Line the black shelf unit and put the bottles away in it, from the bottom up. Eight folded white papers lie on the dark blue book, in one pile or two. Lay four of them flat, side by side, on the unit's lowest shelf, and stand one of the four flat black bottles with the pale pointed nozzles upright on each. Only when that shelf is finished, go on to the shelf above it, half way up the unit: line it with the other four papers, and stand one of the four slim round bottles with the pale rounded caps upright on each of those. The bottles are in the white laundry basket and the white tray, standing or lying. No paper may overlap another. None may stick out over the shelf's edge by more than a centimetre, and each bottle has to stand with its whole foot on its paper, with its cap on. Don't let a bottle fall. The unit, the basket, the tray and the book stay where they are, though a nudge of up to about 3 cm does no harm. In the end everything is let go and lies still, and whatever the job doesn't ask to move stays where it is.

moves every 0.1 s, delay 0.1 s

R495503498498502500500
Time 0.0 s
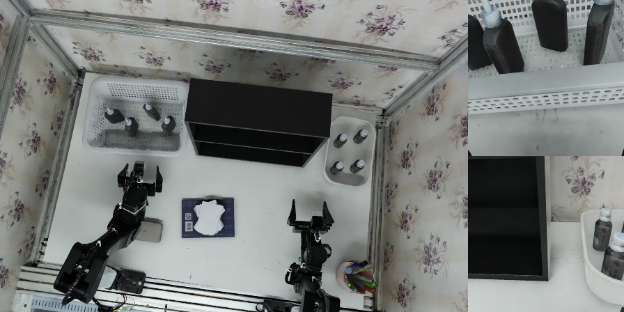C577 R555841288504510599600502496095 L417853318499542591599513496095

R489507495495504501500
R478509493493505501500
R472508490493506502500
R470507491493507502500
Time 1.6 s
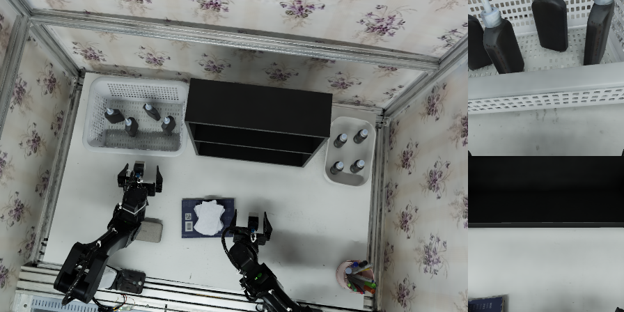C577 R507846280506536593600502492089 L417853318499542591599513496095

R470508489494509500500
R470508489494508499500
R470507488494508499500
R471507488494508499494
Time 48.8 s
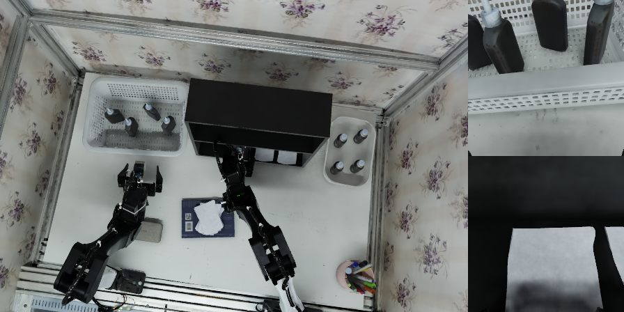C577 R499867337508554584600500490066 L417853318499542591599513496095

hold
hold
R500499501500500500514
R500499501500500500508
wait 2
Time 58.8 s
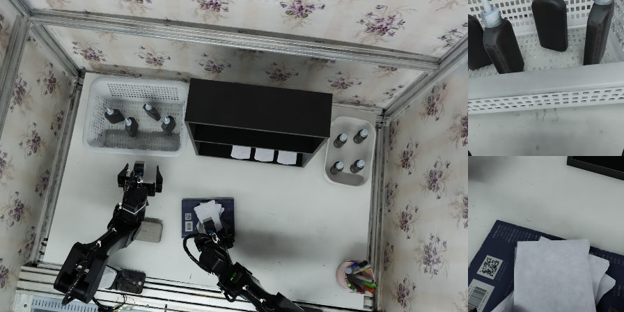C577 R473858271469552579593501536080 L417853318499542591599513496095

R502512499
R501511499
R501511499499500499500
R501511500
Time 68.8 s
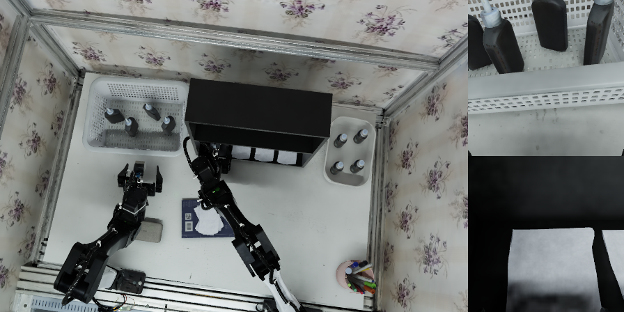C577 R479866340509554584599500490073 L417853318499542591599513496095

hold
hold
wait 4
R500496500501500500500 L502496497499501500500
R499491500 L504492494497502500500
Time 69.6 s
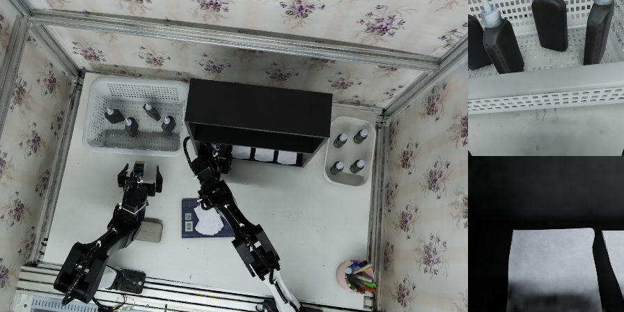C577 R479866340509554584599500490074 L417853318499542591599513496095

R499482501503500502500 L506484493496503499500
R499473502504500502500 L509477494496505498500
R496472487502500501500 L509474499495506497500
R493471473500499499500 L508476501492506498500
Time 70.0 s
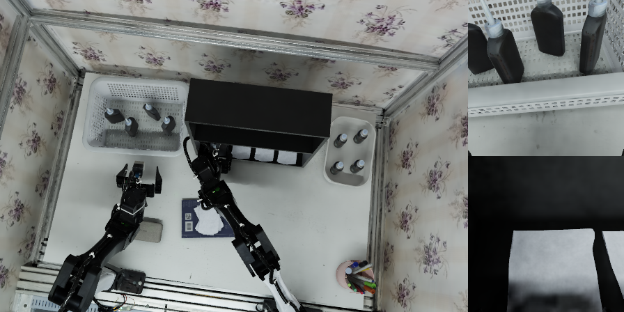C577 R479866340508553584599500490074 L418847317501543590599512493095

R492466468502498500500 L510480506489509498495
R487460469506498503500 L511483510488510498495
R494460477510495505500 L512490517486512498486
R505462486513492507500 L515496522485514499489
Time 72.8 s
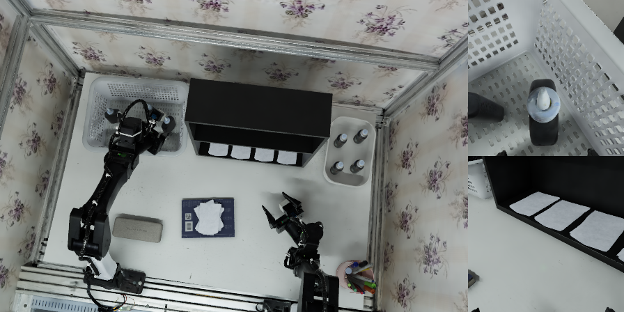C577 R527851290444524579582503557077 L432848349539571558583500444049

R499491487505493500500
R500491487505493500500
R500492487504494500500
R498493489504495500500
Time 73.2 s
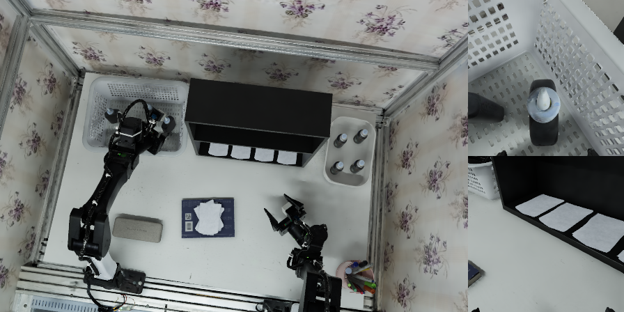C577 R529851288441521578580502560077 L432848349539571558583500444049

R495493491503495500500
R495493493503496499500
R495494494502497499500
R496494494502497499500
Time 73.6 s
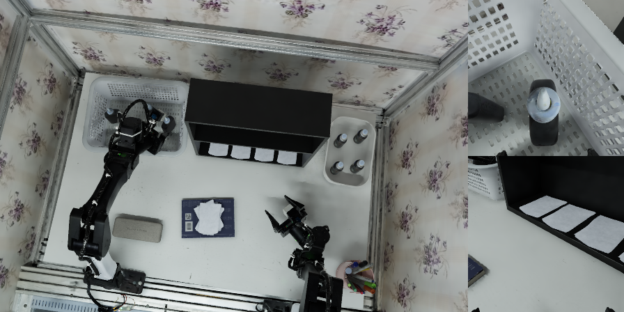C577 R529850287439520577578502562077 L432848349539571558583500444049

R496495495
R497497495
R497501496
R499502497
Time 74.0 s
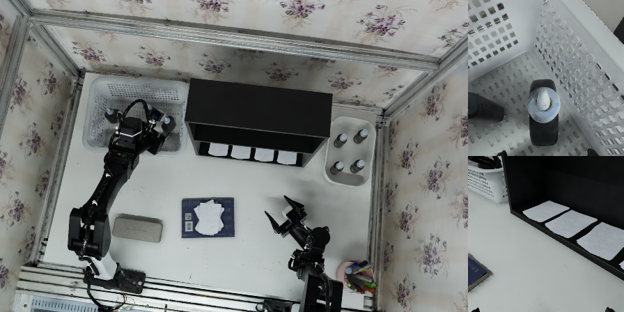C577 R528848286438519576577499564077 L432848349539571558583500444049

R499502499
hold
hold
hold
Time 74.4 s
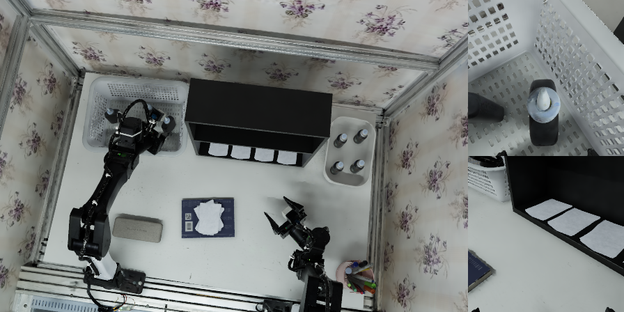C577 R528849286437519575577500564077 L432848349539571558583500444049

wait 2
L505502506
L510504513499499500500
L512510515
L509515511
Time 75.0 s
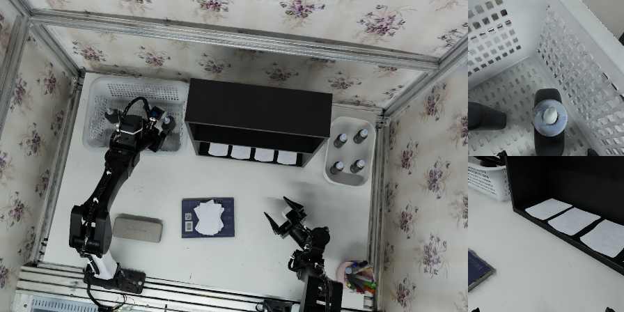C577 R528849286437519575577500564077 L433848352539571559583500445049

L507517506499499501500
L505513506
L504505507
L505500508503499500500
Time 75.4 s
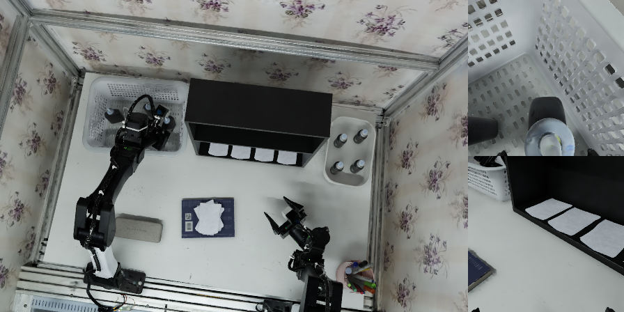C577 R528849286437519575577500564077 L434854354538573556583499445049

L506499508503499499500
L506501508503499499500
L506505508
L506505508
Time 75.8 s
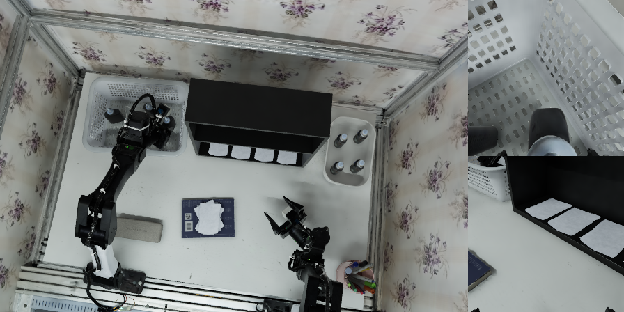C577 R528849286437519575577500564077 L435855356538572558584499445049

L505502506
L504499504
L503497503
L502497503
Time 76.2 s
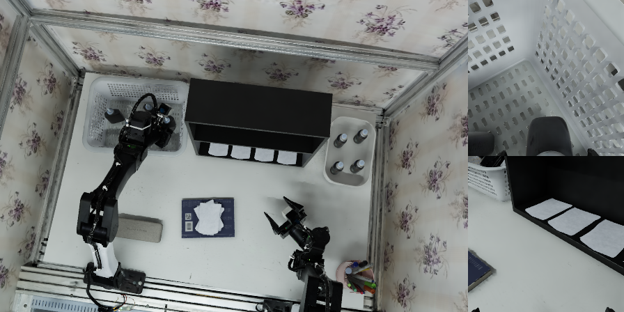C577 R528849286437519575577500564077 L436857357538572558584499445049

L502498502
L502498502
L502498502
L502499501
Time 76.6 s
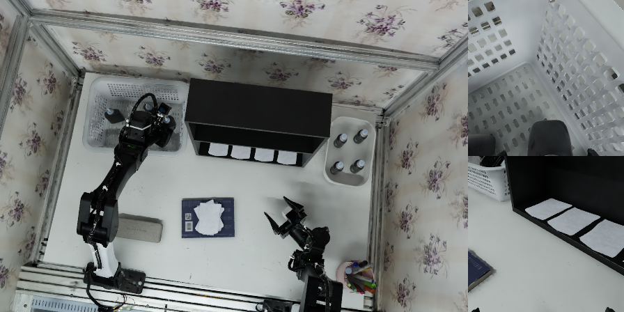C577 R528849286437520575577500564077 L436857357538571559584500445049

hold
hold
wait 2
L499500500500500500495
L500500500500500500495
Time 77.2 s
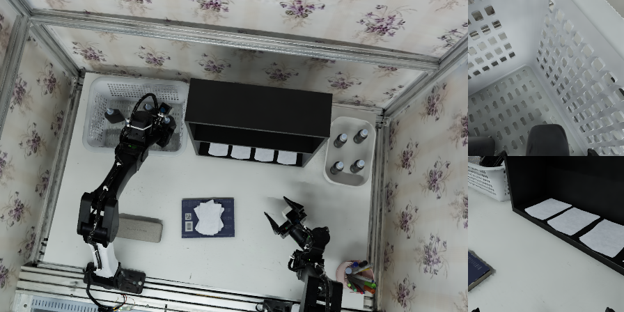C577 R528849286437520575577500564077 L437856357538571559584500446048

L500501500500500500491
L500500500500500500491
L499501500500500500491
L499500500500500500491
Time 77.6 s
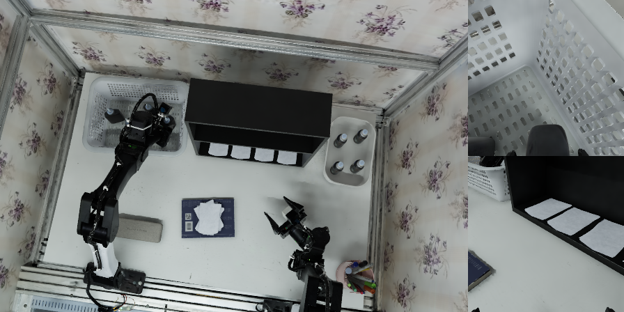C577 R528849286437520575577500564077 L437856358538571559584500446036

L500501499500500500491
L500501499500500500491
L500501499500500500491
L500501499499500500491
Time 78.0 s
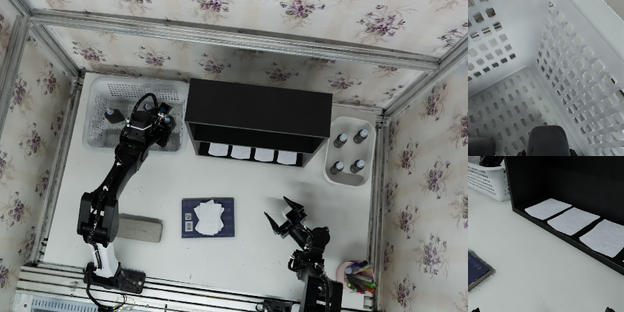C577 R528849286437520575577500564077 L437856358538571560584500446023

L500501499499500500491
L500501499499500500495
L500501499499500500495
L499492496498500501495
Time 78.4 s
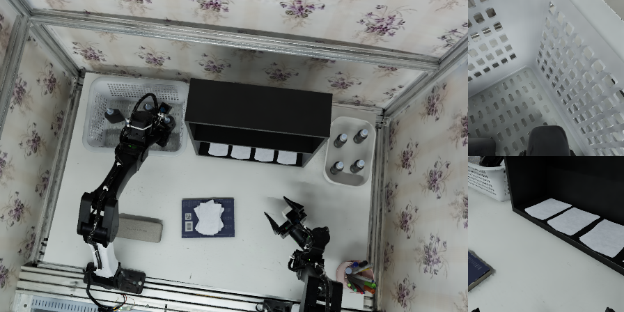C577 R528849286437520575577500564077 L437856358538571560584500446022

L498483493497500501506
L498468492
L498454493500500500500
L498443490502501500500
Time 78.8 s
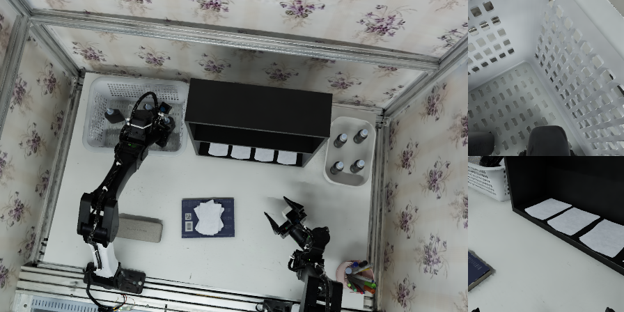C577 R528849286437520575577500564077 L436856356537574556584499446022

L498431488506502500500
L498426485509503499500
L498426483510504499500
L498435477509504500500
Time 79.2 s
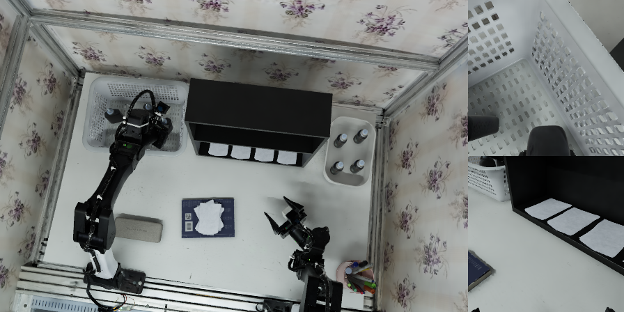C577 R528849286437520575577500564077 L436845352537575555584498446022

L499444472508505500500
L501450467507506500500
L502455463507506499500
L506459460507507499500
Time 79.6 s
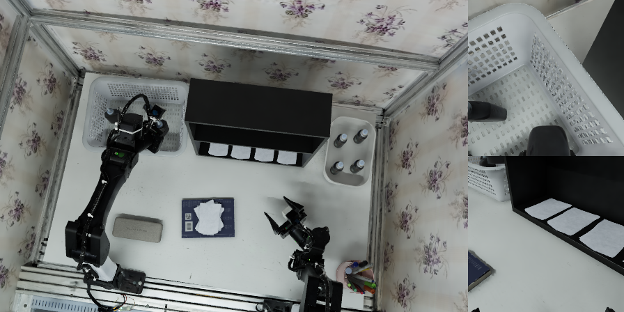C577 R528849286437520575577500564077 L435831345538572558583501444022

L509462458507507498500
L512466458508507497500
L514470459508506497500
L518476461508506497500
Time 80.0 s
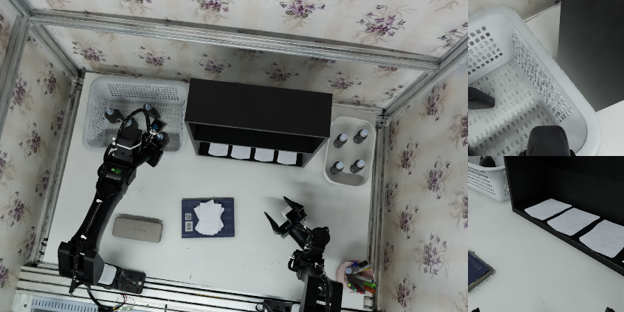C577 R528849286437519576577500564077 L437825333541571557580503440022

L521478465508505497500
L524481470508504497500
L526482475509503496500
L528486480508502496500
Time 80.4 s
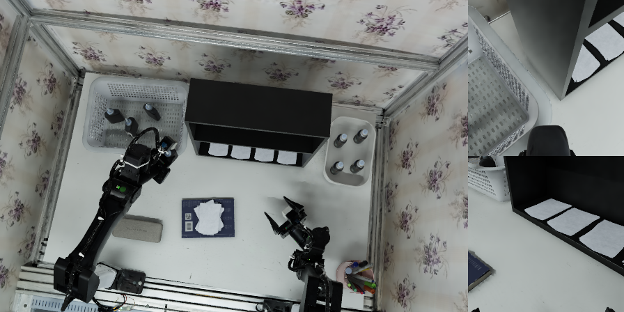C577 R528849286437519576577500564077 L445825320545571554575503434022

L529490482508501496500
L530496488506501497500
L530500492505500497500
L532499497505500496500
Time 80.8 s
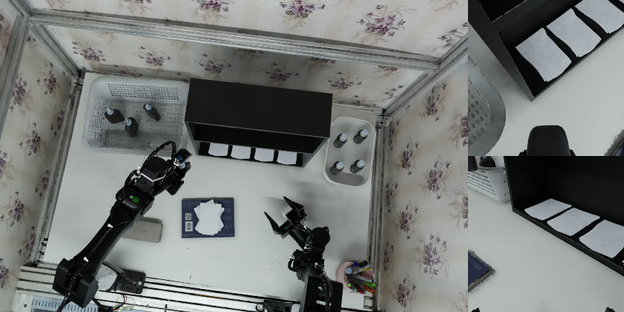C577 R528849286437519576577500564077 L456828312547571552571503430022

L535502500505499496500
L538502501504500496500
L540498503505500496500
L541495505505500495500
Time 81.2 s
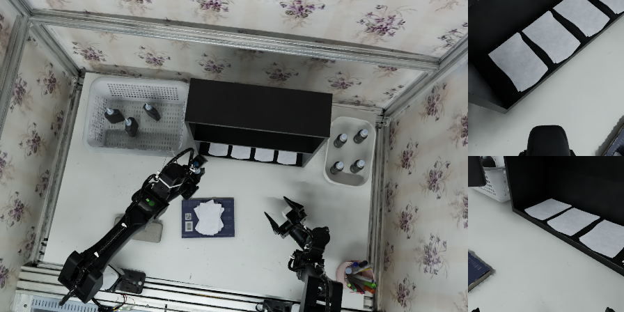C577 R528849286437519576577500564077 L467834309548572550569503428022

L543491507506499494500
L544490507507499493500
L544492506506500493500
L544494506505500494500
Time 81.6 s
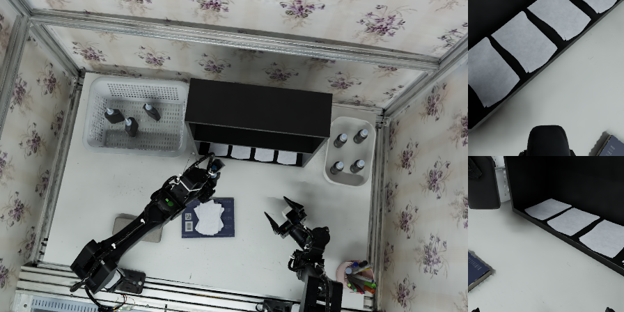C577 R528849286437519576577500564077 L480840307549573547567502426022

L544495506505500494500
L545495506505500494500
L544496505505500494500
L544498506504500494500
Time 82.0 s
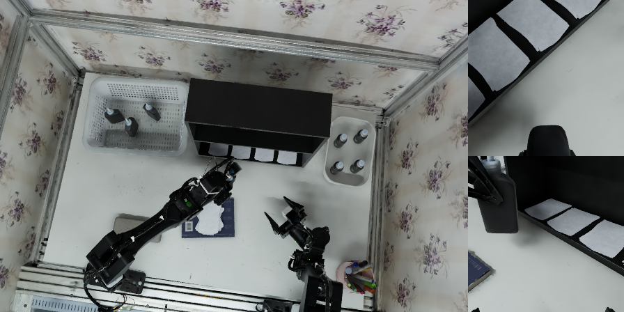C577 R528849286437519576577500564077 L492846306550574545565502424022

L540498506504500494500
L531493507504499494500
L526491507504499494500
L524489507505499494500
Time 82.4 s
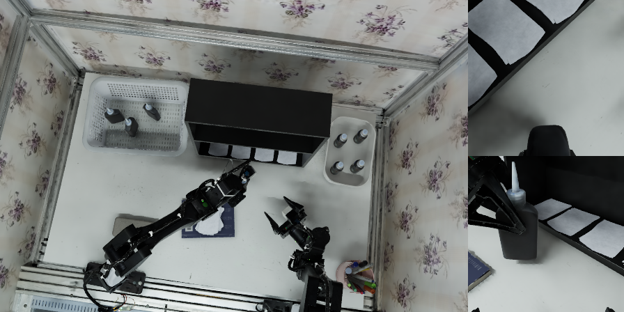C577 R528849286437519576577500564077 L503852305551575542563501423022

L523489508505499494500
L520490508504499495500
L517488508504499495500
L515487508504499495500
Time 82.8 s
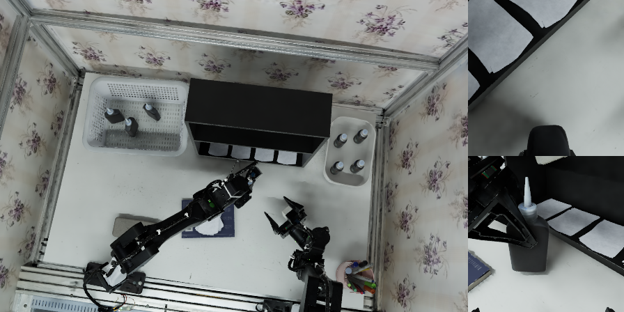C577 R528849286437519576577500564077 L507855305551575542563500422022

L514487507504499495500
L514489506504500495500
L514490506504500495500
L514490507504500495500
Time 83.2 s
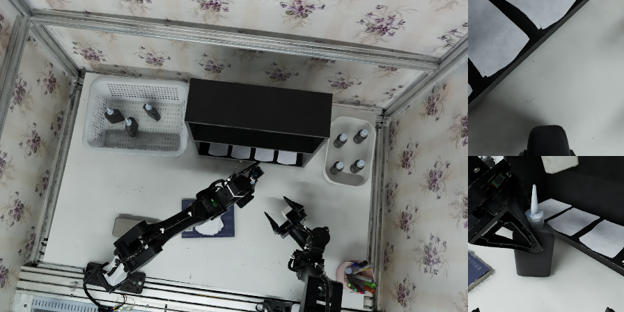C577 R528849286437519576577500564077 L509856305551575542563500422022

L512488507504500495500
L510488506503500496500
L508488505503499496500
L508488505503499496500
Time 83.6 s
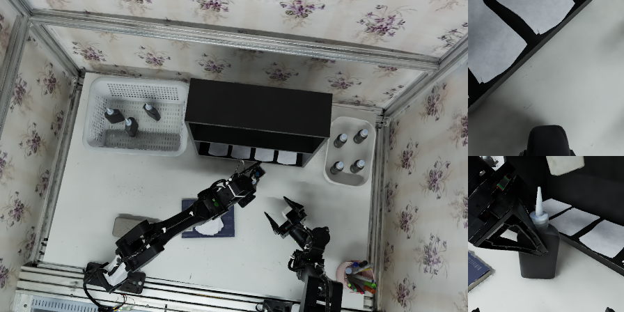C577 R528849286437519576577500564077 L511857306552574542563500422022

L507489505503500496500
L507488505503500497500
L507489504503500497500
L506489504503500497500
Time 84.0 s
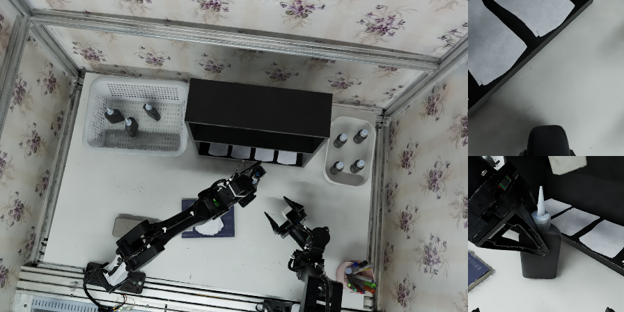C577 R528849286437519576577500564077 L511856306553574543563500422022

L503492503502500498500
L501495502
L500496502
L500497501
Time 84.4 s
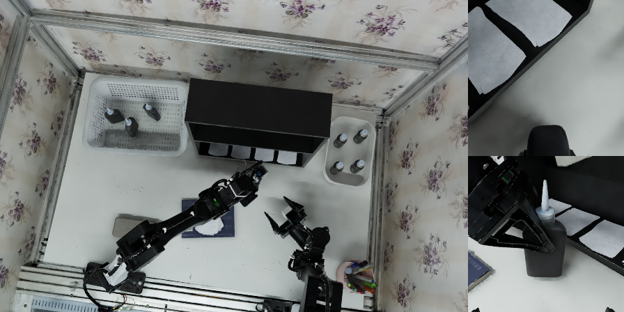C577 R528849286437519576577500564077 L513855307554572544563500422022

L500497500
L500497500
L500498500
L500498500
L500498500
L500498500
L500498500
L500498500
L500498500
L500498500
L499506499
L497513499
L496514498
L495517497
L496512497
L498507499
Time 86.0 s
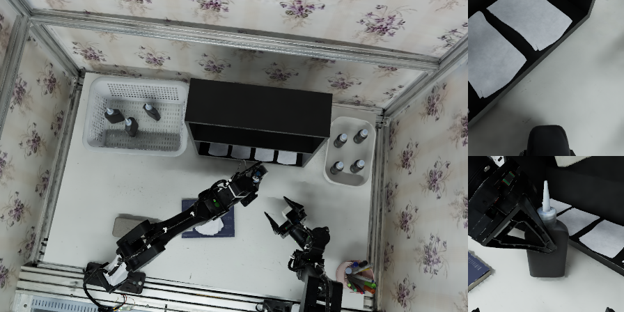C577 R528849286437519576577500564077 L513855307555570545563500422022

L498508498
L498508498
L498508498
L498508499
L498507499499500501531
L498507499499500501531
L498508498498500502517
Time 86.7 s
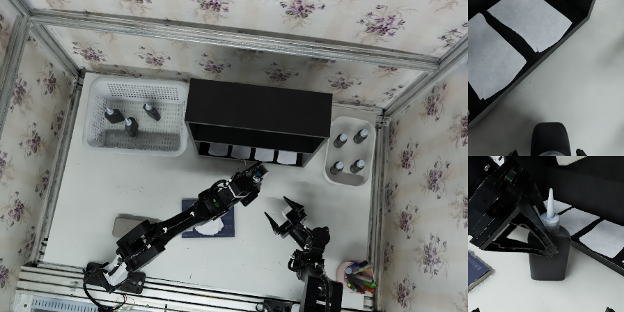C577 R528849286437519576577500564077 L513854307556570545563500422043

L497509497498500502500
L497509497498500502500
L496509497498500502500
L487500491498500503500
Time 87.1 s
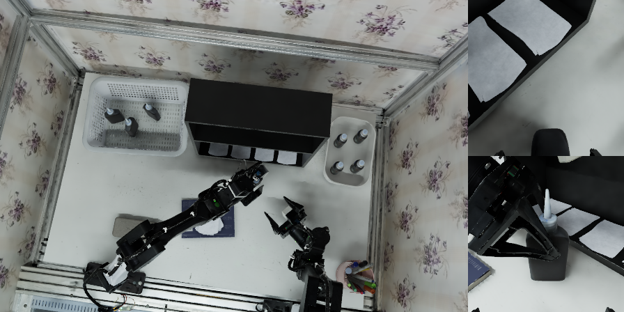C577 R528849286437519576577500564077 L514854307556569545563500422052

L477491483497500504500
L473485480497500504500
L467471484498497501500
L464463490500495499500
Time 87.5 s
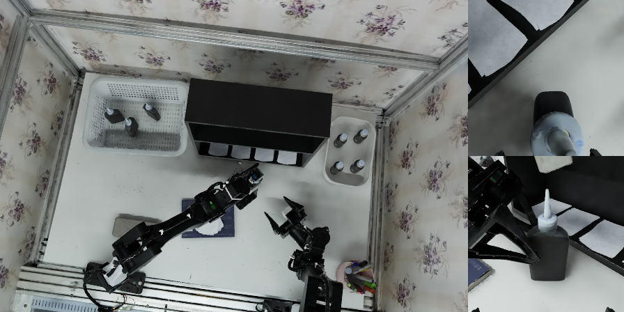C577 R528849286437519576577500564077 L508855304553573543563500422052

L459467492499493499500
R495501510502501501500 L454476499499491500500
R489502521505502501500 L449484507499489501500
R486504529507502501500 L448489510498489501500
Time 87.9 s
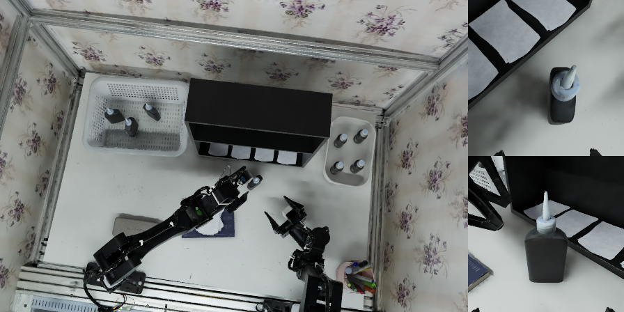C577 R528849287438518576577499564077 L499844301553572546566499425052

R480510531505502503500 L449491512498490501500
R479512530504502504500 L451490511499490500500
R476515529502501505500 L453490510499491500500
R477512529501501504500 L453491510499492499500
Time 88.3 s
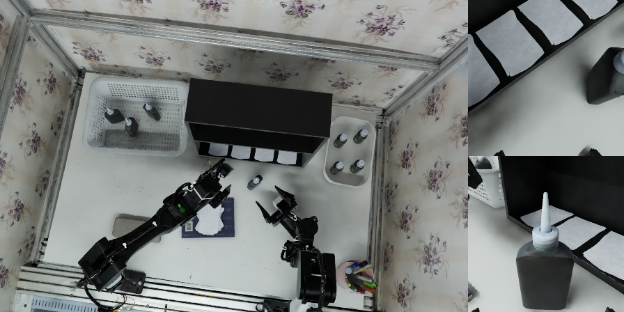C577 R521853295437515576577498564077 L486842305547573550573499432052

R477508529501502503500 L453491511499492499500
R479506527500502502500 L454493511499493500500
R485507519499502502500 L456493510499494500500
R492510512497502502500 L456494509499494500500
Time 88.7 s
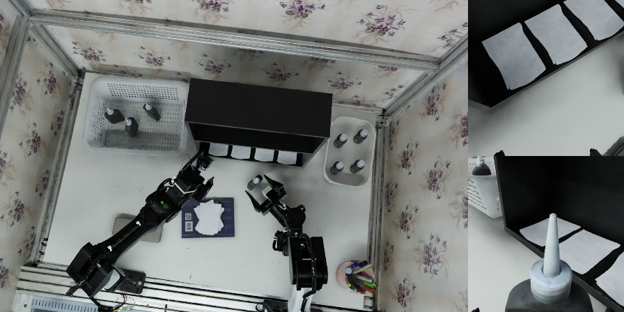C577 R513855304435511575576497566077 L471840310542572555580499440052

R496512507496503502500 L457495508499495500500
R497512504496502501500 L457496509499494500500
R496511501496501501500 L457496510499495500500
R498510500496501501500 L458497509499495500500
